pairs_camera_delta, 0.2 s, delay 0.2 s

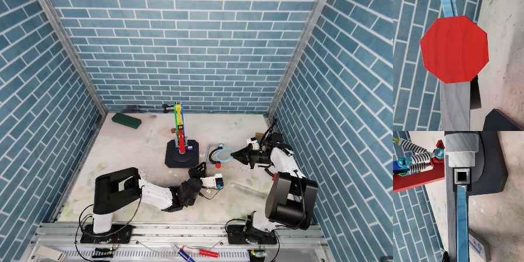R 172 112 811, -82 2 57, 37 78 51, 5. L 36 160 816, 38 -60 70, 20 80 57, 12. Camera 861, 1 -65 -76

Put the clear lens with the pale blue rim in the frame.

R: position x=-4 y=+2 z=+2 rotation rx=+0.9 ry=-0.3 rz=-0.3 grip=-5 | L: position x=+0 y=+0 z=+0 rotation rx=+0.0 ry=+0.0 rz=+0.0 grip=-12
